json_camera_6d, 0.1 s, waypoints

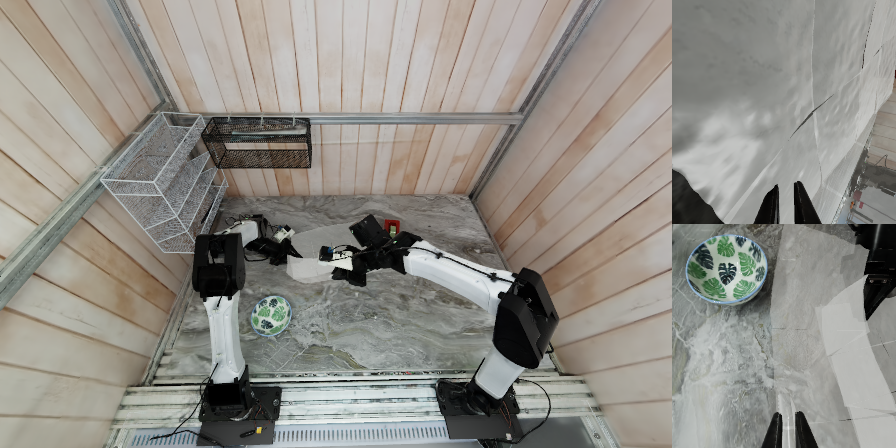R 0 148 717, -66 44 61, 3 -80 60, 10. L -136 129 907, 79 40 47, 61 -48 -63, 9. Camera 800, 0 -63 -78
{"right": {"position": [0.000, 0.148, 0.717], "rotation": [-0.753, -0.417, -0.509, 0.033, -0.797, 0.604], "gripper": 0.010}, "left": {"position": [-0.136, 0.129, 0.907], "rotation": [0.025, -0.782, 0.623, 0.611, -0.482, -0.629], "gripper": 0.009}}

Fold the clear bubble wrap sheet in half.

{"right": {"position": [-0.010, 0.071, 0.702], "rotation": [-0.701, -0.385, -0.600, 0.031, -0.858, 0.513], "gripper": 0.009}, "left": {"position": [-0.142, 0.134, 0.910], "rotation": [0.027, -0.770, 0.637, 0.649, -0.471, -0.597], "gripper": 0.010}}
